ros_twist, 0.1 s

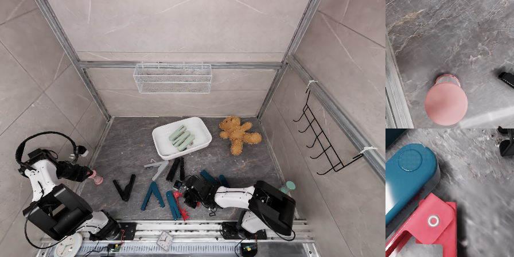R 156 -21 19, 24 57 -78, 92 -39 0, 9. L 229 469 151, 40 -12 -91, -27 -96 1, 67. Camera -114 -56 884, 65 -1 -76, -1 -100 1

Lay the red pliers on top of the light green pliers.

right_twist: {linear: {x: 0.013, y: 0.007, z: 0.176}, angular: {x: 0.04, y: -0.02, z: 0.00}}
right_gripper: {position: 0.000}
left_twist: {linear: {x: 0.000, y: 0.000, z: 0.000}, angular: {x: 0.00, y: 0.00, z: 0.00}}
left_gripper: {position: 0.067}
